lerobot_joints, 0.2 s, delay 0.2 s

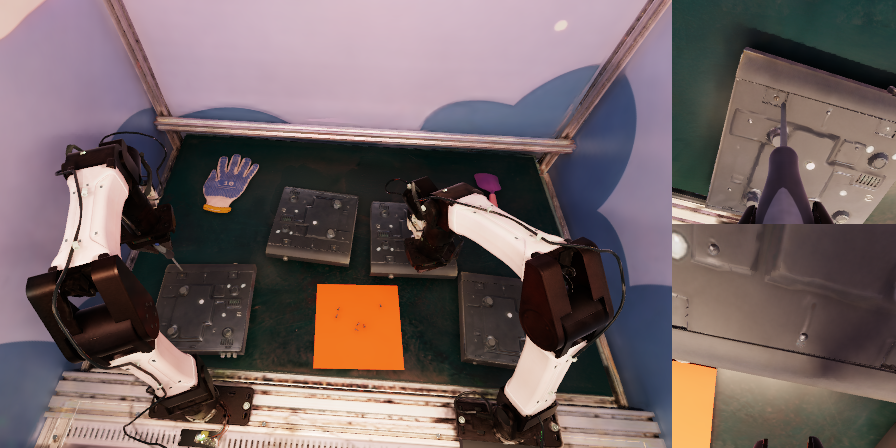R joints 29 108 82 -65 -1 12, 307 -148 81, -2 0 -100, 25 -97 0, 18. L joints 24 95 87 -82 0 1, 268 416 177, 0 -1 -100, 37 -93 1, 26. Camera -92 43 851, 55 2 -84, 6 -100 2
{"right_j1.pos": 28.7, "right_j2.pos": 108.4, "right_j3.pos": 81.7, "right_j4.pos": -64.5, "right_j5.pos": -0.7, "right_j6.pos": 12.3, "right_grip.pos": 19, "left_j1.pos": 24.4, "left_j2.pos": 94.7, "left_j3.pos": 87.2, "left_j4.pos": -82.4, "left_j5.pos": 0.4, "left_j6.pos": 0.9, "left_grip.pos": 26}

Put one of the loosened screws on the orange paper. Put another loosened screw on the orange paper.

{"right_j1.pos": 22.1, "right_j2.pos": 109.1, "right_j3.pos": 85.9, "right_j4.pos": -67.0, "right_j5.pos": -0.5, "right_j6.pos": 4.2, "right_grip.pos": 20, "left_j1.pos": 24.4, "left_j2.pos": 94.7, "left_j3.pos": 87.1, "left_j4.pos": -82.4, "left_j5.pos": 0.4, "left_j6.pos": 0.9, "left_grip.pos": 0}
